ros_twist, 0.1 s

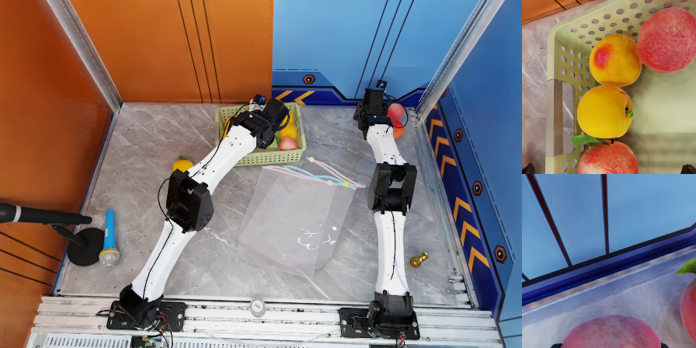R 710 -376 44, 76 -29 -58, -36 -93 0, 52. L 531 76 129, 61 37 -70, 3 -89 -45, 83. Camera -99 -11 933, 51 3 -86, 3 -100 -1

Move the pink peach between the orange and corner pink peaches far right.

right_twist: {linear: {x: 0.000, y: 0.000, z: 0.000}, angular: {x: 0.00, y: 0.00, z: 0.00}}
right_gripper: {position: 0.050}
left_twist: {linear: {x: 0.015, y: 0.011, z: -0.014}, angular: {x: 0.00, y: 0.00, z: 0.00}}
left_gripper: {position: 0.081}
